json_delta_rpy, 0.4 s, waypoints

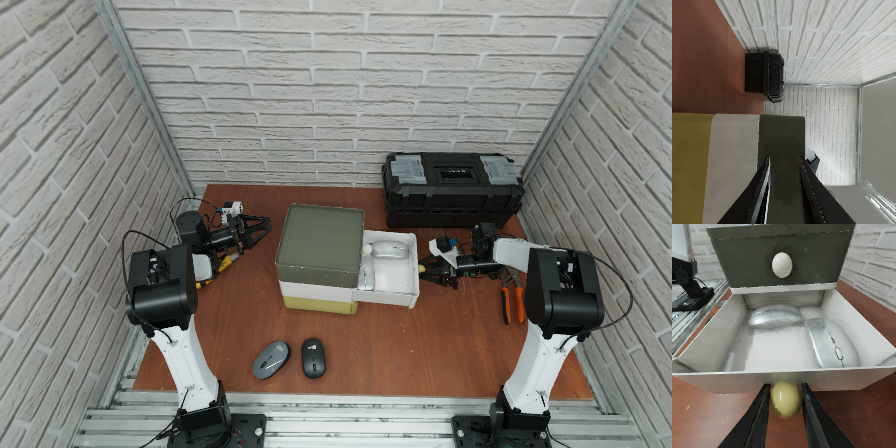R 363 -172 106, 9 93 -36, 99 -11 -3, 29. L 447 243 185, 42 -91 -1, 3 1 100, 30. Camera -122 59 880, 64 0 -77, 1 -100 1

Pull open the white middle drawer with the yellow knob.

{"right": {"position": {"x": -2.4, "y": -23.7, "z": 3.1}, "rotation": {"roll": 0.2, "pitch": -0.4, "yaw": 0.3}, "grip": 0.10}, "left": {"position": {"x": -0.2, "y": 0.0, "z": -0.1}, "rotation": {"roll": 0.6, "pitch": 0.0, "yaw": 0.4}}}
